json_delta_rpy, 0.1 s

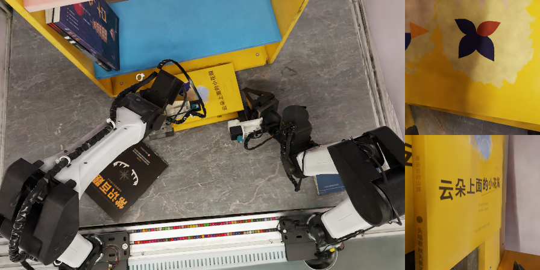R 368 -154 43, 79 49 -37, 39 6 92, 58. L 356 101 30, 32 5 -95, -94 -10 -32, 89. Camera 142 -7 756, 18 -1 -98, -9 -100 0

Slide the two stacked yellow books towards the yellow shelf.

{"right": {"position": {"x": -0.4, "y": 1.4, "z": 0.4}, "rotation": {"roll": 0.2, "pitch": 0.0, "yaw": -0.1}}}
